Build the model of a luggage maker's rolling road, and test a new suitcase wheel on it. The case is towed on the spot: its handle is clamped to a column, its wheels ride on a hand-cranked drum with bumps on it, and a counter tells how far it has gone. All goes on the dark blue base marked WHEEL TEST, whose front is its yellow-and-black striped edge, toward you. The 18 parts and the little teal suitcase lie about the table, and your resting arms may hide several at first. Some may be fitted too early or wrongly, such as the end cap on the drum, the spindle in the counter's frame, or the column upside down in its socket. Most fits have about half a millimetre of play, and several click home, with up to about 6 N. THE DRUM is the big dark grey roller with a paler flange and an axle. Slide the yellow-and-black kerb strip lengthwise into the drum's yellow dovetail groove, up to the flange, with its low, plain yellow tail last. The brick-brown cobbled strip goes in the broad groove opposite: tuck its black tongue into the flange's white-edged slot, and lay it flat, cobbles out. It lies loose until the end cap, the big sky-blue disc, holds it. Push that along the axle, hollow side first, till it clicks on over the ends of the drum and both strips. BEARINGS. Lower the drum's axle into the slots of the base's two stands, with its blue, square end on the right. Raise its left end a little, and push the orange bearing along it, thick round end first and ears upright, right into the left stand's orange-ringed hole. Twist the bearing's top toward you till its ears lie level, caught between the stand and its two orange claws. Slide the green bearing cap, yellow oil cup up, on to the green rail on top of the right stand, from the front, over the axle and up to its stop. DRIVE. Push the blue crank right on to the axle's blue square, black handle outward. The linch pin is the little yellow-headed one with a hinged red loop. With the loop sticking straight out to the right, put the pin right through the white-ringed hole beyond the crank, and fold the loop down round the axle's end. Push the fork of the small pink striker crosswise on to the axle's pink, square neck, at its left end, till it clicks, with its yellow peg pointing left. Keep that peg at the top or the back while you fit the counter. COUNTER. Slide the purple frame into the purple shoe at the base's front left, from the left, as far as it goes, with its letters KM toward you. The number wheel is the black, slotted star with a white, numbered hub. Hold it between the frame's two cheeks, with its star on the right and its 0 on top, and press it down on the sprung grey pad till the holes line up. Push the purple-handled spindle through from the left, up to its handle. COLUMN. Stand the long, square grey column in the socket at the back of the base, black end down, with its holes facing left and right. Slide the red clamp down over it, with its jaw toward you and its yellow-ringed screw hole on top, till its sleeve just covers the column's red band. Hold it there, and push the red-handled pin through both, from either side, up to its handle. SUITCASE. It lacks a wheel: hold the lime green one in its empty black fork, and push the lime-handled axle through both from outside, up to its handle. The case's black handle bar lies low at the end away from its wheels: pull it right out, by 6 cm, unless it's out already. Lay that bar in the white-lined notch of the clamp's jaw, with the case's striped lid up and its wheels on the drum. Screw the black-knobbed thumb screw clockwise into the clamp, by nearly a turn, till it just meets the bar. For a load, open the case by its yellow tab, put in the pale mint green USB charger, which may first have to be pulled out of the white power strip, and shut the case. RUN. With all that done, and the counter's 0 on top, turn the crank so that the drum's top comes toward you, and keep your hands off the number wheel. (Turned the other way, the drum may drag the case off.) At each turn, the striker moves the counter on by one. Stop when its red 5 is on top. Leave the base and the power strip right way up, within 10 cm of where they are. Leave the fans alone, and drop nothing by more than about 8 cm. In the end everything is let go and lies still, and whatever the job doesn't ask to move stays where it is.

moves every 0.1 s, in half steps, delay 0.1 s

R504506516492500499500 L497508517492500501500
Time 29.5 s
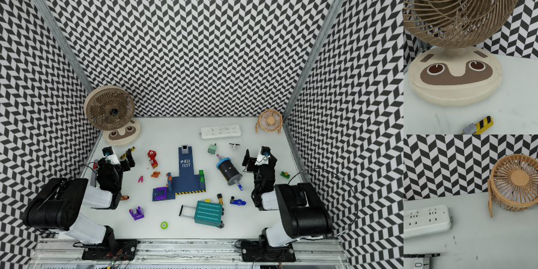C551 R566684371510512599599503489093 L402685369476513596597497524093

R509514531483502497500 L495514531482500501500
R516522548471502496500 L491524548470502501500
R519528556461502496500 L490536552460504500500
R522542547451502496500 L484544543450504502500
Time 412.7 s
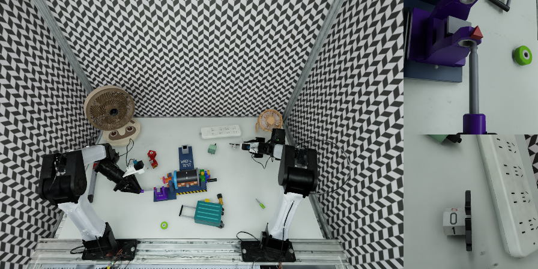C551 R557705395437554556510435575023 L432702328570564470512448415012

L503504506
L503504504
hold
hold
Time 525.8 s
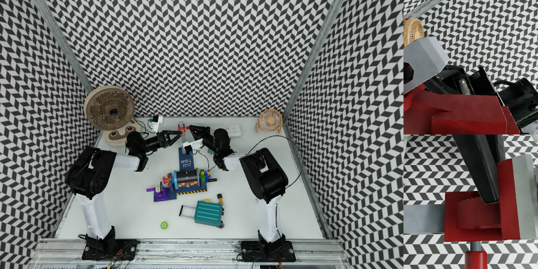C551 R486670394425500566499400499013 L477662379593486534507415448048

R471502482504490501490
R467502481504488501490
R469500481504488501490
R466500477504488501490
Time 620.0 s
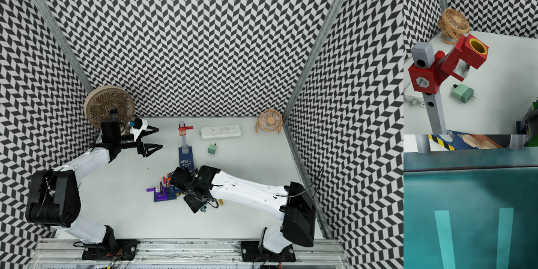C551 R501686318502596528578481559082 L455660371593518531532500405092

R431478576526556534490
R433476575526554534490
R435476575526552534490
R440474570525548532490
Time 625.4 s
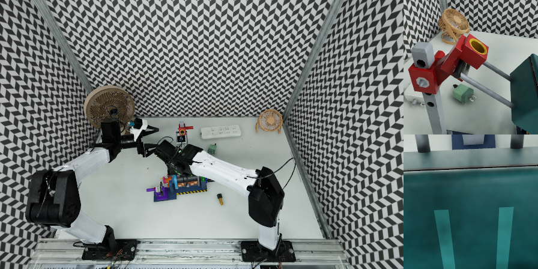C551 R482679349493586551599501512082 L455660371593518531532500405092

R510514498
R508512499
R504506499
hold
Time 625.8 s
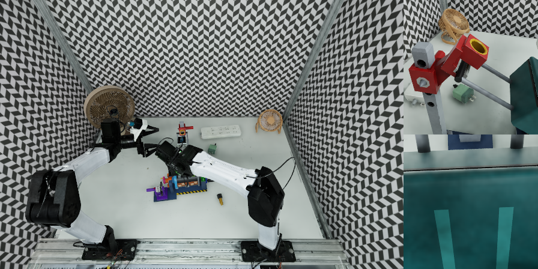C551 R483680349495586551599499512082 L455660371593518531532500405092

hold
hold
R502500498500500500514 L500498500
R500500498500500500511
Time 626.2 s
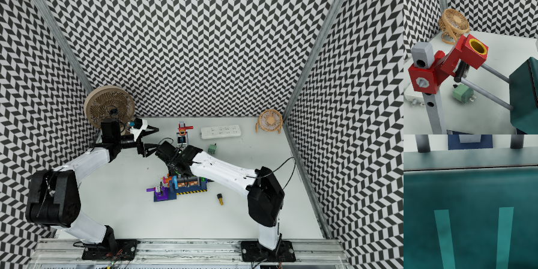C551 R483681349495586551599499512082 L455660371593518531532500405092

R500484486498500500509
R500466474
R501436469495498509500
R500408472493498517500
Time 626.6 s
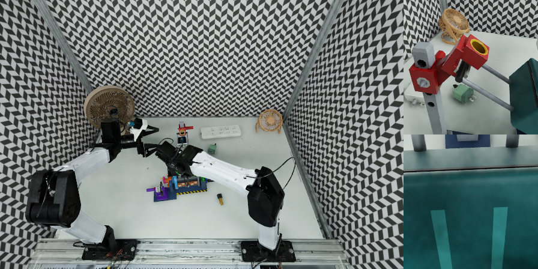C551 R484680348496586550599498512092 L455660371593518531532500405092

R498416474493498519500
R494416489489494530500
R495426505482490539500
R491422520481484549500
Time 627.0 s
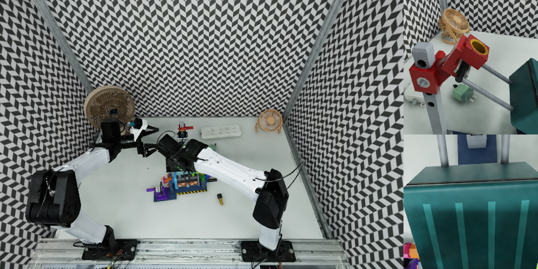C551 R483670348488586549599506513092 L455660371593518531532500405092

R486408525486478555500
R477390520495470559500
R468378515502466562500
R466396505504470550500
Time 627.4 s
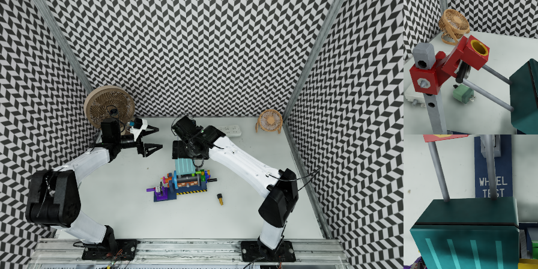C551 R485662355469585542595527515092 L455659371593518531532500405092

R467398509510468549500
R466396515512466551500
R470394527519462554500
R476388538525462557500
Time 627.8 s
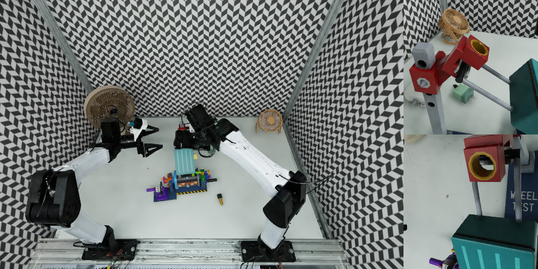C551 R484653360449577539586545524092 L455659371593518531532500405092

R474390539533460558500
R471396535537456555500
R477412532540456550500
R481420533544454548500
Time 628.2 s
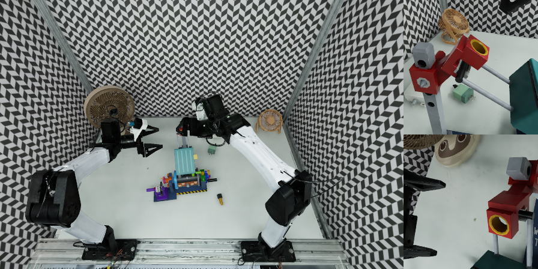C551 R485644370430559540571558539092 L455659371593518531532499405092

R489434532547454543500
R492440530551454541500
R498454527552454536500 L504470499502502500460
R504468524554456534500 L508440499502502502460
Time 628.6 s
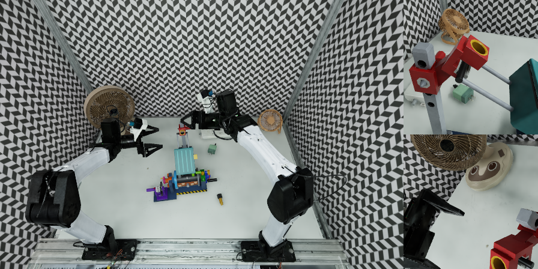C551 R488639378416538538554560559092 L455659371593518531532499405083

R496478511540464524500 L508442497502502502465
R498484502538466520500 L524446498505502507485
R501484496539466518500 L545462501504504516492
R509490495541466518500 L558468507505506519500
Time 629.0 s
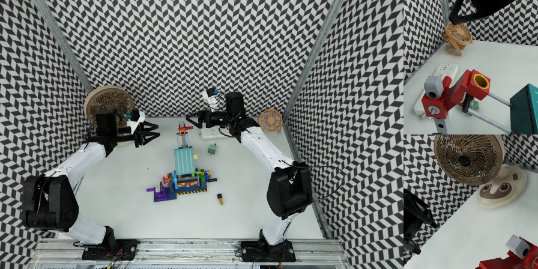C551 R490639383409524534541554574092 L457647372593517531531505405039

R524506498543466516500 L568480508508506527500
R527516494545466515500 L574508509509506533500
R522512486540468512500 L564534510503504530500
R527520478544466511500 L566550508505506534500
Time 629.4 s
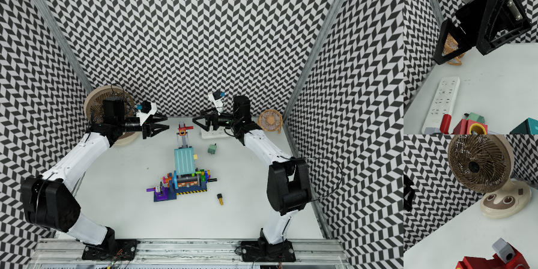C551 R496643385405513528531543585092 L469636371593523528524519405038

R534524472550464510500 L568552506508508539500
R526520472542468508500 L554546506509506533500
R531530467543470505500 L556546497511510533500
R534534458547468503500 L554552494513510534500
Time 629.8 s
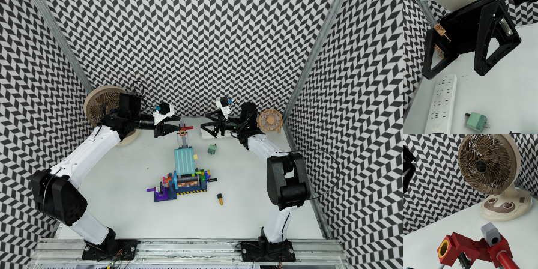C551 R502648385402505521522528593092 L480637370590534525515529406038

R530530457541470504500 L548548499511508531500
R534536460539472502500 L557552489513514534500
R533538454538472500500 L560554485516514538500
R522526460530476499500 L568556479521518541500
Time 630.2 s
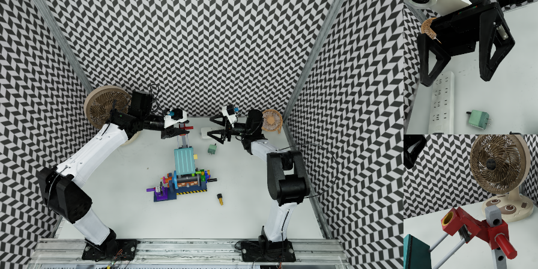C551 R508654381401501513513512598092 L489638367587544523504540408038

R509514468520480499500 L569560473523522543500
R498504476512484498500 L560564470523522545500
R495504481506486499500 L554566471523522545500
R496506484502488500500 L552568468523524545500
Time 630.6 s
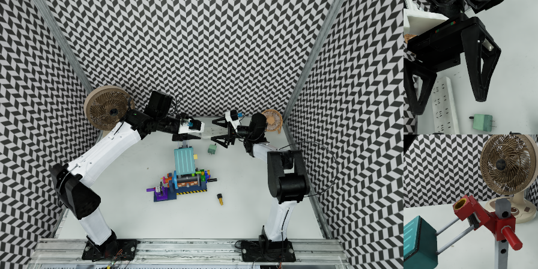C551 R511656379400500508508501600092 L500640361581555520485552416038

R496506486500490500500 L549568466523526545500
R496508488498492498500 L547572464524526547500
R497508492496494499500 L543574461522526547500
R497506496 L538578460522528547500
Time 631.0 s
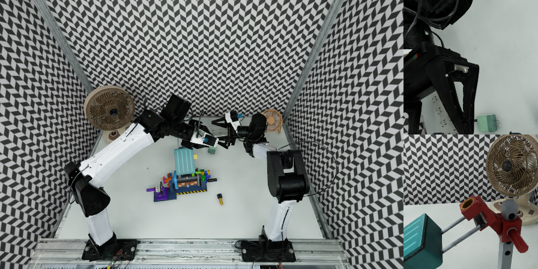C551 R511656377400500504504499600092 L510644354573566518464559428038

L534580460520528548500
L532584461520530548500
L530586461520530548500
L526594460518532550500
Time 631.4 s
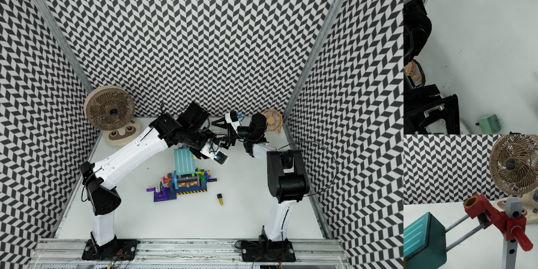C551 R511657377400500503503500600092 L517650346562577516443559443038

L524598460516532550500
L520606460514532550500
L516614459510532553500
L511622464506528554500
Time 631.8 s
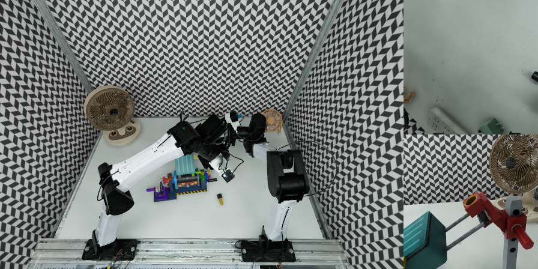C551 R511657377400500503503501600092 L523659339549586515424551460038

L505626469504526552500
L498614476501520544500
L491614481497516543500
L490614485494514539500
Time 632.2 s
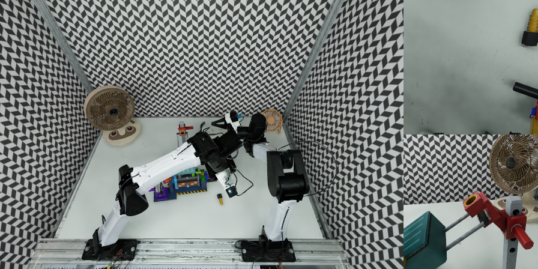C551 R511657377400500503503501600092 L525672334533594512411535471038

L491622483492512540500
L485632482488510540500
L483626482488506538500
L479612485487504534500
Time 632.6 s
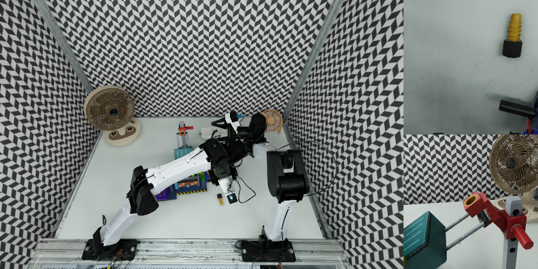C551 R511657377400500503503501600092 L526686333520598509406522475038

L480596489489502530500
L482570489492502524500
L480564487491502522500
L478562487491502522500
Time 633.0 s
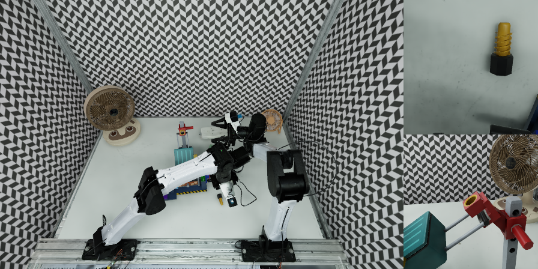C551 R511657377400500503503501600092 L525695332512599506404513474038

L478566487491502522500
L477570485489502522500
L478568487491502522500
L477566485491502522500
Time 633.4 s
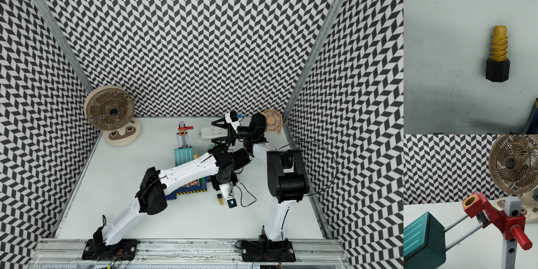C551 R511657377400500503503501600092 L525698332510599505404511474038

L475566486489502522500
L475566486489502522500
L475560486491502522500
L478550487491502520500
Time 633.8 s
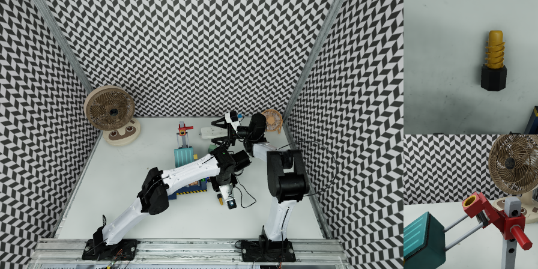C551 R511657377400500503503501600092 L524702332507600503404507474038

L480542489493502517500
L480540489492502515500
L478544487493502517500
L477544485493502517500
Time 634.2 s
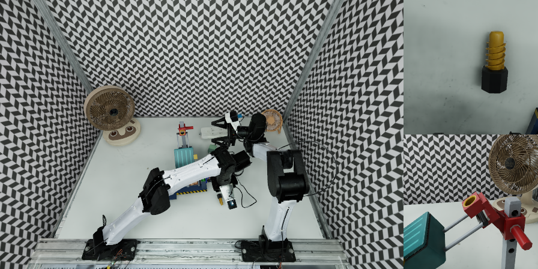C551 R511657377400500503503501600092 L524702332506600503404507474038

L478540487494502515500
L484528490496502511500
L491512493497502507500
hold
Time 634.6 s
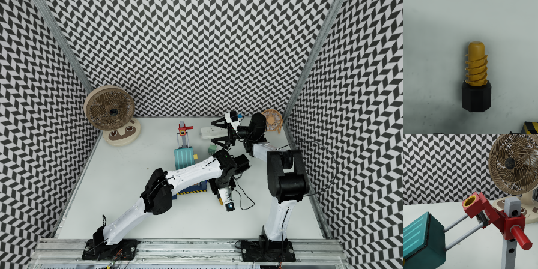C551 R511657377400500503503501600092 L521707331500600500403500475038

hold
L504494499
L504494501
L504494501
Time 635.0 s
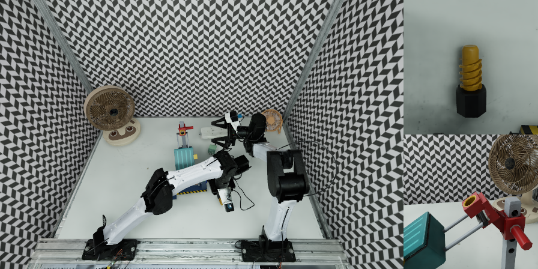C551 R511657377400500503503501600092 L521708330498600499403498475038

L502496500
hold
hold
hold
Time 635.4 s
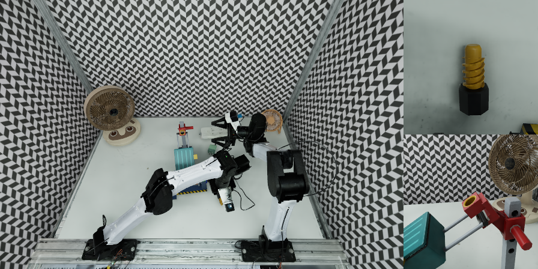C551 R511657377400500503503501600092 L521708330499600499403499475038

L500518500502500498500
L500532500
L502534500503500495500
L515512506506498489500
L520500509508498485500
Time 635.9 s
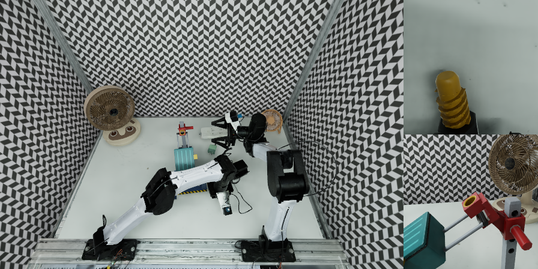C551 R511657377400500503503501600092 L519716329495600497403494476038

L518494509508498487500
L516488510508498487500
L518480511508498487500
L513486508506498489500
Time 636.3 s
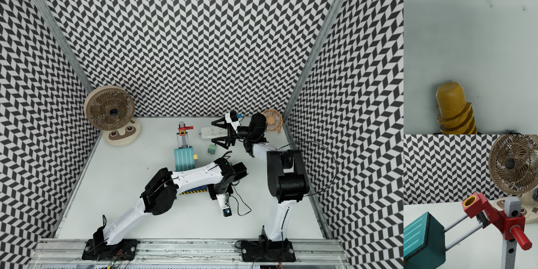C551 R511657377400500503503501600092 L520719329496600498403496476038

L513492508505498491500
L511496506505498491500
L511496506505498493500
L507496505503498493500
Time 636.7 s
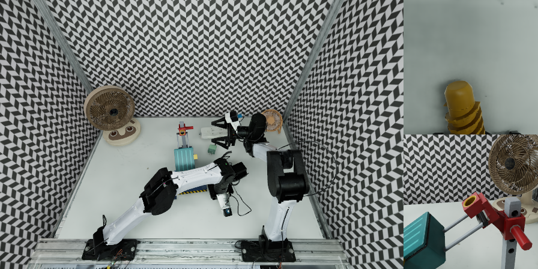C551 R511657377400500503503501600092 L520719329498600499403498476038

L507496505503498493500
L507496505503498493500
L507496505503498495500
L507496505
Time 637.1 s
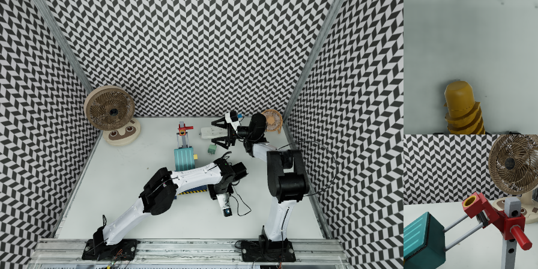C551 R511657377400500503503501600092 L520719329499600500403499476038

L507496505
L505496503
L502496502
L500496502
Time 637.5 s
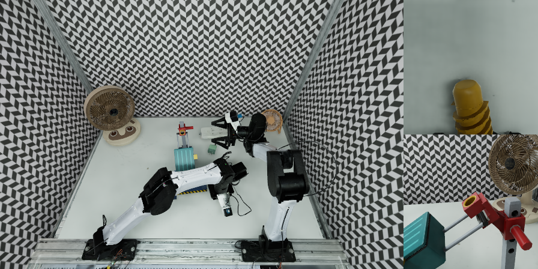C551 R511657377400500503503501600092 L521720330500600500403500475038

L500496500
L500496500
L500496500
L500496500
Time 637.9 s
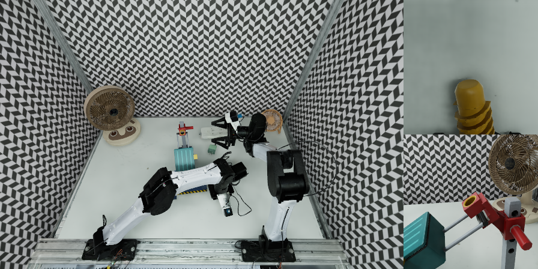C551 R511657377400500503503501600092 L521720330500600501403500475038

L500496500
L500496500
L500496500
L500496500
L500496500
L500496500
L500496500
L500496500
L500496500
L500496500
L500496500
hold
L500496500500500498471
L500496500500500498471
L500496500500500498486
L500498500500500500489
